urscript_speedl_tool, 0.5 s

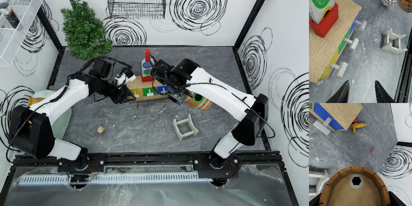R 138 652 463, 32 80 51, 51 -60 61, 93. L -95 715 459, 67 73 13, 51 -33 -79, 39. Camera 881, 1 86 51, 100 -1 0

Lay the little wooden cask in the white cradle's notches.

speedl(in_tool([-0.014, -0.159, -0.001, 0.47, 0.01, -1.31]), a=5) # right
rq_move(113) # right
speedl(in_tool([0.000, 0.000, 0.000, 0.00, 0.00, 0.00]), a=5) # left
rq_move(148) # left
